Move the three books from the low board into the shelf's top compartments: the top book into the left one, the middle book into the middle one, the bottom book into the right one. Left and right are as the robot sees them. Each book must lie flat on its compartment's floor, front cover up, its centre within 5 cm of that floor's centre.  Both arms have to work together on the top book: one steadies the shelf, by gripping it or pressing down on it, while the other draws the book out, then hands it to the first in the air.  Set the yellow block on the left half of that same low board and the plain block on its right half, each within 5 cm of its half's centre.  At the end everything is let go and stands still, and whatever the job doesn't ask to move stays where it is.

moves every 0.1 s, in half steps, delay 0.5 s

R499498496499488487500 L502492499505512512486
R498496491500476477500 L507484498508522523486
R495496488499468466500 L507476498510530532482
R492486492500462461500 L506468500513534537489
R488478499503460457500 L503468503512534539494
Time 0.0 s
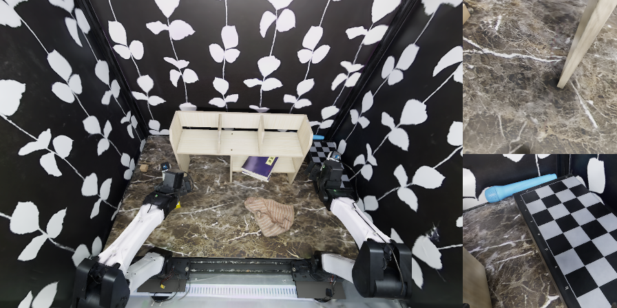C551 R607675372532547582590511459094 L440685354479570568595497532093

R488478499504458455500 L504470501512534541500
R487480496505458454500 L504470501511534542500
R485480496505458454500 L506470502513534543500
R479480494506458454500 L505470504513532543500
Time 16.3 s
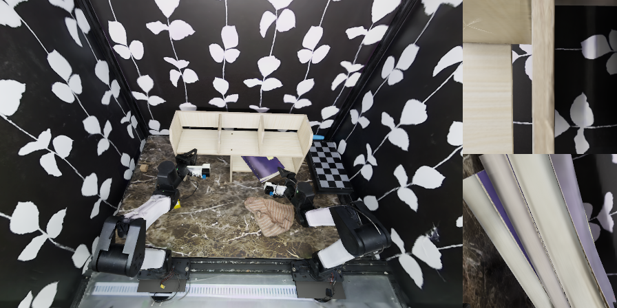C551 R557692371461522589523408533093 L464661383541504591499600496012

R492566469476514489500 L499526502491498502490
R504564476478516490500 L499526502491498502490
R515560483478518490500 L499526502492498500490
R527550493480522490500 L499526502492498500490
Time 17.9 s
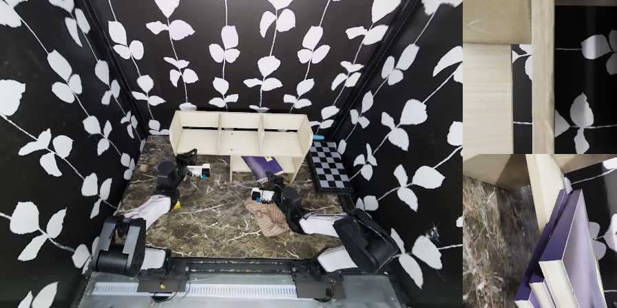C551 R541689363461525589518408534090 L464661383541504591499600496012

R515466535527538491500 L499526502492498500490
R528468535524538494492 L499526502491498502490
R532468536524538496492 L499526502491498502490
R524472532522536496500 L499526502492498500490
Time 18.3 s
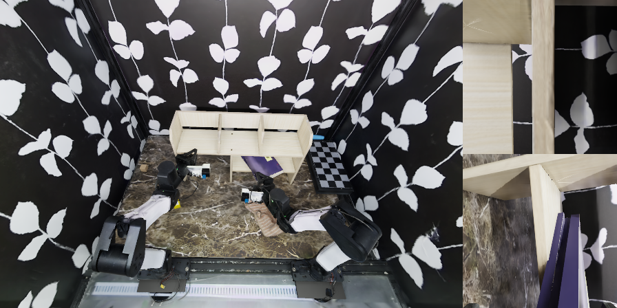C551 R531690365466521592508403525078 L464661383541504591499600496012

R525476530519534497500 L499526502492498500490
R529476529517532498500 L499526502492498500490
R531476529517532498500 L499526502491498502490
R530478527515532498500 L499526502492498500490
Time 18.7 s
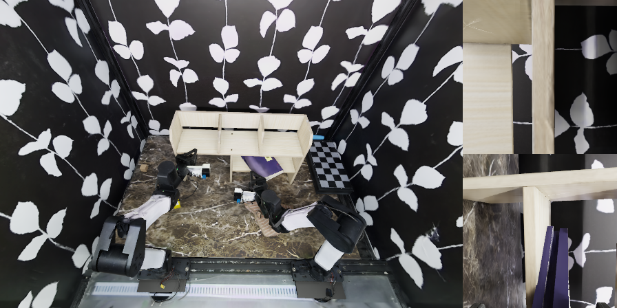C551 R526688366470515594502401516070 L464661383541504591499600496012

R528482526515532500500 L499526502492500500490
R535484524512530501500 L500526500492500500490
R543486526512530503500 L500524500492500500490
R547486524509530505500 L499524502492498500490
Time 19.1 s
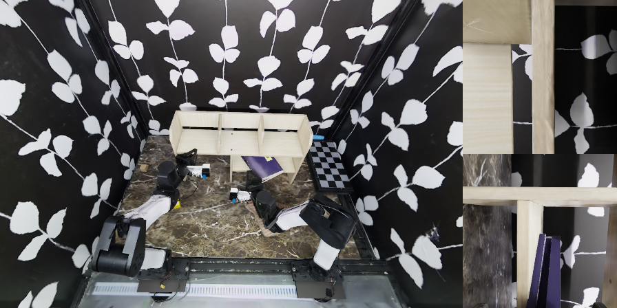C551 R523687367473511596498401511070 L464661383541504591499600496012

R546486523509530507500 L499526502492498500490
R546488523509528507500 L499526502492500500490
R544488522507528506500 L500526500491500502490
R544488522506528508500 L499526502492498500490
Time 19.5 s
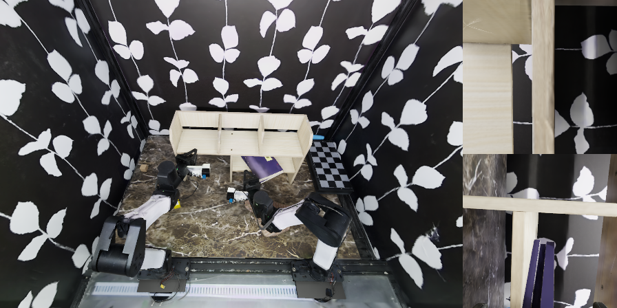C551 R521687367474509596495400508070 L464661383541504591499600496012

R544490522506528508500 L499524502492498500490
R544490522506528508500 L499524502492498500490
R544490522507526506500 L500526500492500500490
R544490522506526508500 L500526500492500500490
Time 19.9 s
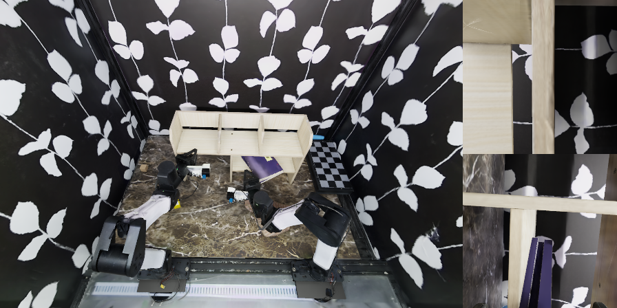C551 R521686368474508596494400507070 L464661383541504591499600496012

R544490522506526508500 L500526500492500500490
R544490522506526508500 L499526502491498502490
R544490522506526508500 L499526502492498500490
R544490522506526508500 L499524502492500500490
R540490521507526506500 L500524500492500500490
R533490515505522505500 L500524500492500500490
R528492512503518505500 L499524502492498500490
R525494509501514502500 L499524502492498500490
R523496508501512502500 L499524502492500500490
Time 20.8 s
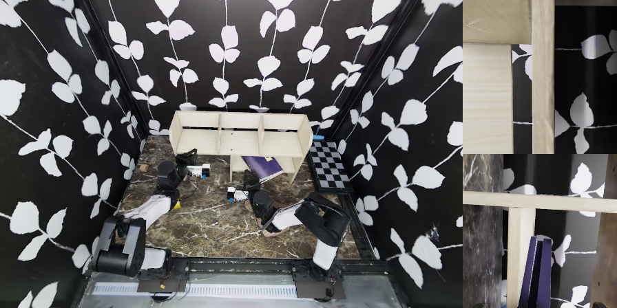C551 R522686368476507597495400506070 L464661383541504591499600496012

R521496508501512502500 L500526500492500500490
R521496508501512502500 L500524500492500500490
R521496508501512502500 L499524502492498500490
R521496508501512502500 L499524502492498500490
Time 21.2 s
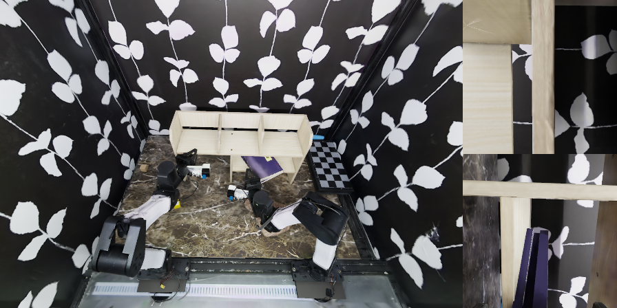C551 R523686369480505598497400505070 L464661383541504591499600496012

R521498508501512502500 L499524502492498500490
R521498508499510502500 L500524500492500500490
R521498508499510502500 L500524500492500500490
R519500507500510500500 L500524500492500500490
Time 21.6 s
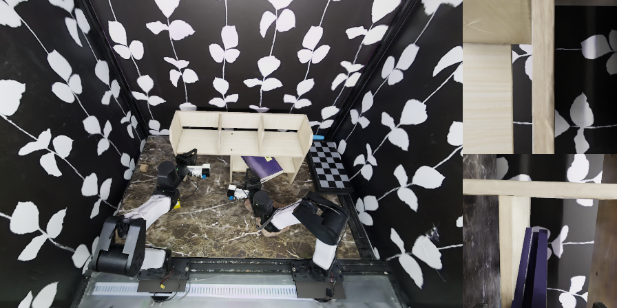C551 R523685369480505598497400504070 L464661383541504591499600496012

R519500507500510500500 L500524500492500500490
R519500507500510500500 L499524502492500500490
R519500507500510500500 L500524500492500500490
R519500507500510500500 L500524500492498500490
R519500507500510500500 L500524500492500500490
R517500507499510502500 L500524500492500500490
R512500503500508500500 L500524500492500500490
R506500502 L499524502492500500490
L500524500492498500490
L500524500492500500490
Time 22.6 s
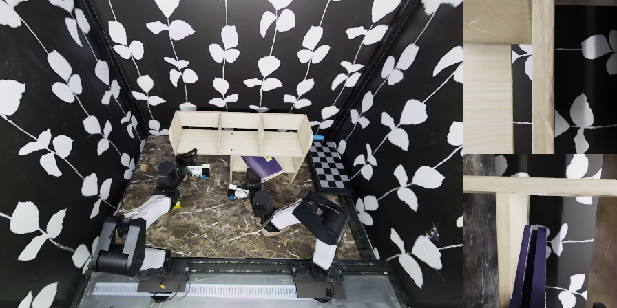C551 R524685369482505598497400504070 L464661383541504591499600496012

L500524500492500500490
L500524500492500500490
L499524502492500500490
L499524502492498500490
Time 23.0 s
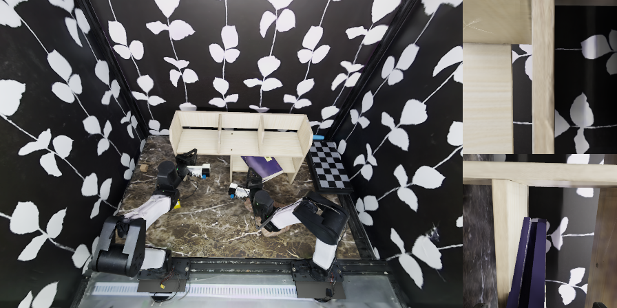C551 R526685370485504599497400504070 L464661383541504591499600496012

R515502475497498503523 L499510502498500499490
R531502448496498507523 L499496502502500499490
R546500425493498509513 L500482500509500498490
R534486439497498512500 L499480502509498498490
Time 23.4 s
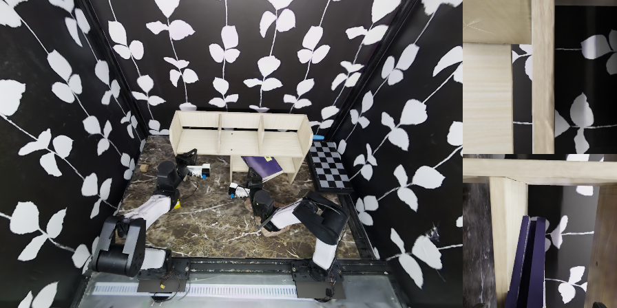C551 R526685370486504599498400504070 L464661383541504591499600496012

R544486454494496515500 L499480502509498498490
R562504465487496515500 L500480500509500498490
R577520463480494511500 L500480500509500498490
R582518467479494515500 L500480500509500498490
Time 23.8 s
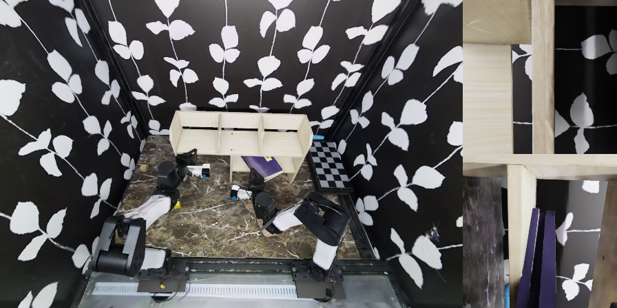C551 R530688365486508599497400508092 L464661383541504591499600496012

R577518467480492519500 L500480500509500498490
R574522464478490521500 L500482500509500498490
R574528471476488520500 L500484500507500498490
R573530477473488522500 L500484500506498500490
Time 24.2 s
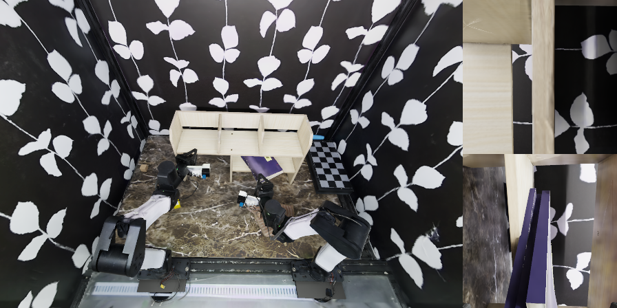C551 R539685358486509599504401510092 L464661383541504591499600496012

R550534483477488516500 L499486502506498500490
R537532496477486516500 L499488502
R530528510477486516500 L500490500
R513522537483486516500 L500490500504500499490
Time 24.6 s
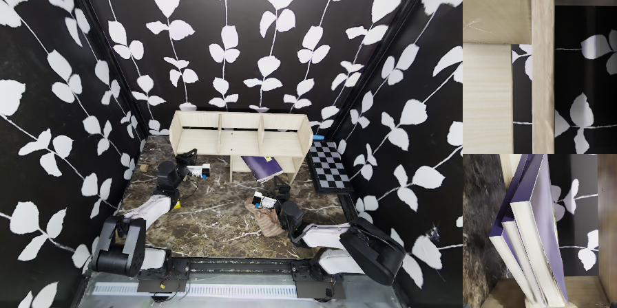C551 R554684355486513598516402515092 L464661383541504591499600496012

R485512560492486514500 L502490501
R463506558497484512500 L502492501
R459498557502488509500 L500492500
R462480554510492509500 L500492500
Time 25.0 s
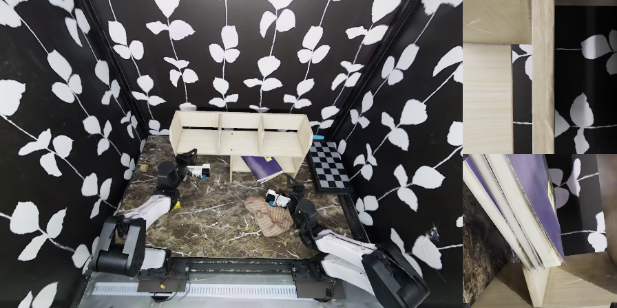C551 R565685356485519597525406522092 L464661383541504591499600496012

R470478548512494508500 L502494501
R479490530509496507500 L500494500
R489508501503496503500 L500494500
R495524488498496501500 L500494500
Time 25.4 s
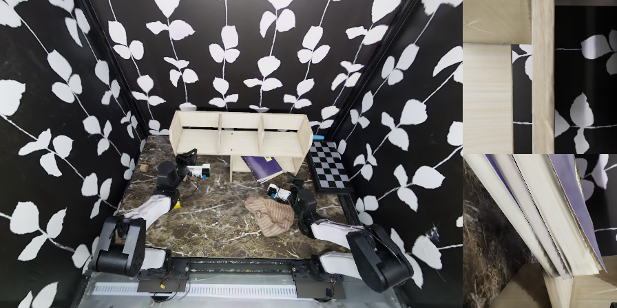C551 R565691365482527595527409531092 L464661383541504591499600496012

R497544481492494500500 L499494502
R497562472484494498500 L499496502
R492564471482494497500 L499494502
R486564469483496495500 L500496500
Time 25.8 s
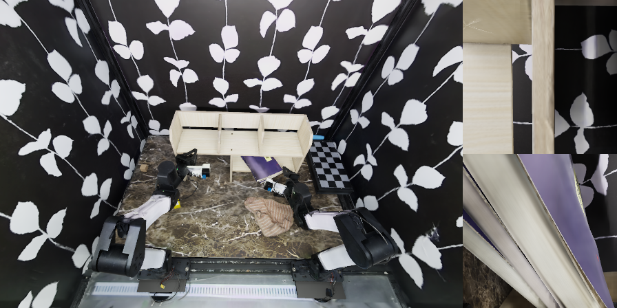C551 R563691372482525595528409529092 L464661383541504591499600496012

R470560465483492495500 L500496500
R457558461481490493500 L500496500
R443552457481486493500 L500496500
R438546460481484493500 L502496501
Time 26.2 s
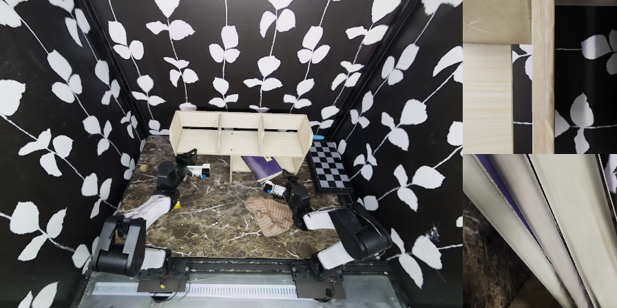C551 R563696371482527595528409531093 L464661383541504591499600496012

R439542465483484493500 L502496501
R440538469483486493500 L500496500
R450540472484486491500 L500496500
R462540473484488491500 L502496499
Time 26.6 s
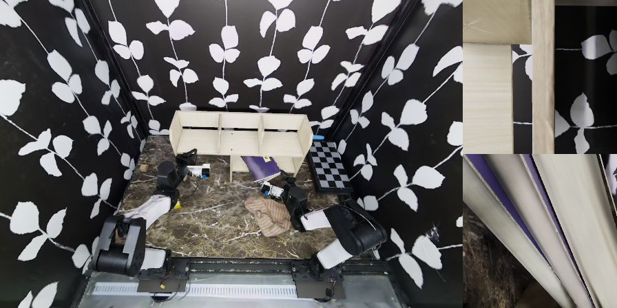C551 R558697369482526595527409530093 L464661383541504591499600496012

R482522476487494494500 L500496500
R489500480492496498500 L500496500
R496472484498498501500 L500496500
R501446490505502504500 L501496498
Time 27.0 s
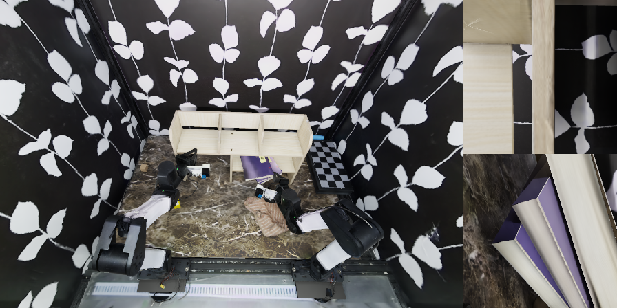C551 R550697367477526594525409532093 L464661383541504591499600496012

R490430497514504502500 L501496498
R481428503519508497500 L502496499
R455460506521508485491 L500496500
R439484510521508475491 L500496500
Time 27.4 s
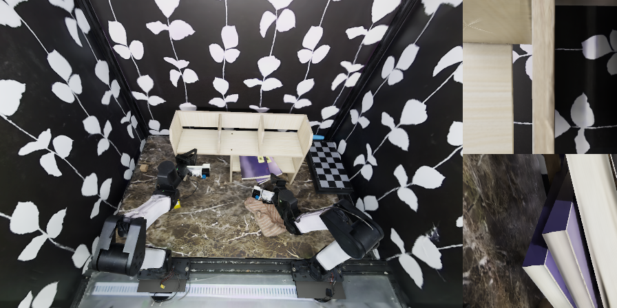C551 R549697365477528593524409534093 L464661383541504591499600496012

R456498509515508477495 L501496498
R462492508517510476492 L502496499
R467472507522510479492 L502496499
R454472508524506480500 L500496500
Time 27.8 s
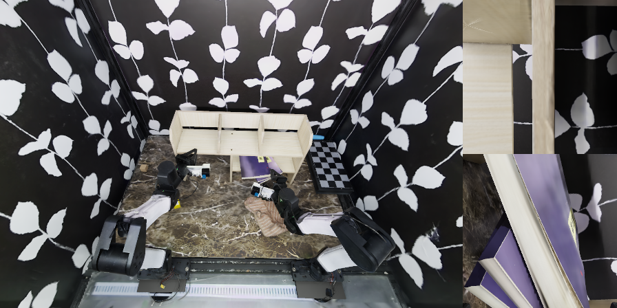C551 R545686366479519596525406525090 L464661383541504591499600496012

R468480504517504484500 L500496500
R479480502516506488493 L501496498
R481480503513506489493 L502496499
R477484502513504489500 L500496500
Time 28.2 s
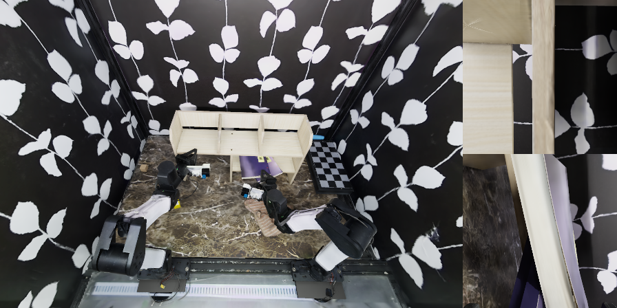C551 R536688367483516597513403518077 L464661383541504591499600496012

R477486500511502489500 L501496498
R482488499509502490500 L501496498
R482488499508500492500 L501496498
R479488500508500492500 L501496498
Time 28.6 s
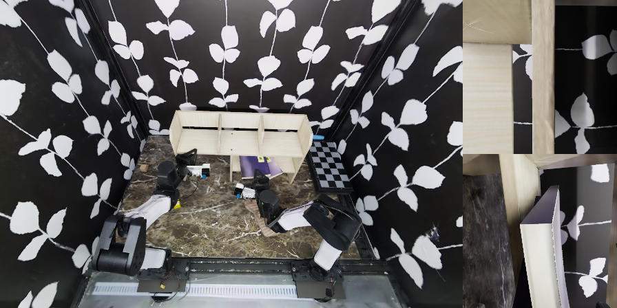C551 R531687369486511598506401512071 L464661383541504591499600497012

R480492499508500492500 L501496498
R484492498506500493500 L501496498
R491492495505500495500 L500496500
R497492497 L500496500
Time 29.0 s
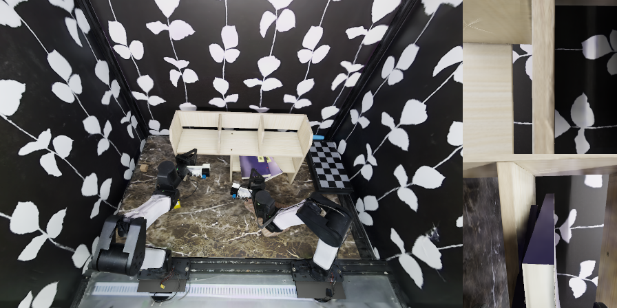C551 R528686369488507599502400508071 L464661383541504591499600497012

R497492497 L500496500
R495494496 L500496500
R495496496 L500496500
R495496496 L500496500
